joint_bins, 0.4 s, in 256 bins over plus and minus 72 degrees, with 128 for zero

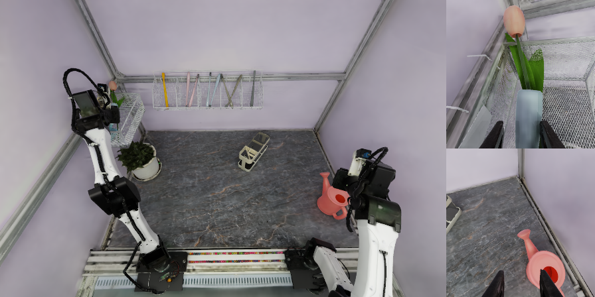R joints -20 46 66 -56 1 -1, 230 -393 301, 76 -29 -58, -36 -93 0, 35. L joints 27 116 134 -44 8 21, 518 537 374, 85 27 -45, 16 -95 -26, 37. Camera -114 54 884, 63 -1 -78, -1 -100 0

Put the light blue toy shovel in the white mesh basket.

128 128 128 128 128 128 99 129 126 129 130 129 127 106
